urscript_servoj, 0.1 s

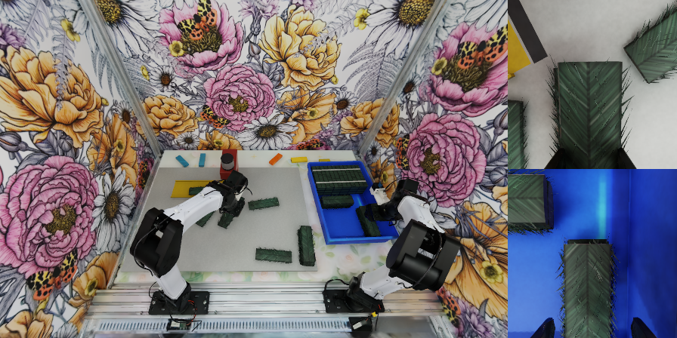R joints -32 89 60 -43 -10 -33, 295 -454 87, 36 -1 -93, 3 -100 3, 55. L joints -30 98 69 -43 -7 -2, 331 131 86, 33 -5 -94, -45 -89 -11, 37. Camera -134 51 885, 65 -1 -76, -1 -100 0
servoj([-0.5598, 1.5610, 1.0491, -0.7462, -0.1810, -0.5682]) # right
rq_move(99) # right
servoj([-0.5228, 1.7029, 1.2027, -0.7478, -0.1200, -0.0330]) # left
rq_move(149) # left

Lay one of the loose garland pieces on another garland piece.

servoj([-0.5329, 1.4849, 1.0979, -0.8603, -0.1619, -0.5093]) # right
rq_move(90) # right
servoj([-0.4555, 1.6538, 1.1437, -0.6447, -0.1013, 0.0048]) # left
rq_move(179) # left
